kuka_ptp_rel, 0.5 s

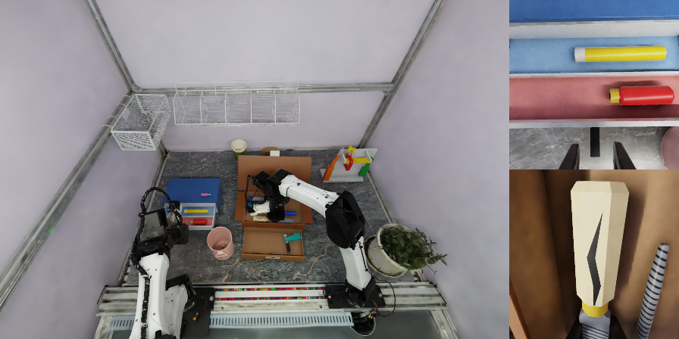R joints 43 121 101 -74 -5 -45, 276 -30 73, -11 1 -99, 99 -5 -11, 20. L joints 18 43 34 -46 10 16, 216 337 123, 58 -1 -81, -2 -100 -1, 26. Camera -115 52 888, 63 0 -77, -1 -100 -1

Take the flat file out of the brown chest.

R: PTP_REL {A1 -0.32, A2 -1.23, A3 5.12, A4 -6.62, A5 -2.91, A6 0.47}
R: GRIP(0.0)
L: PTP_REL {A1 -22.09, A2 -6.03, A3 0.51, A4 -0.11, A5 -14.41, A6 -28.97}
L: GRIP(25.9)
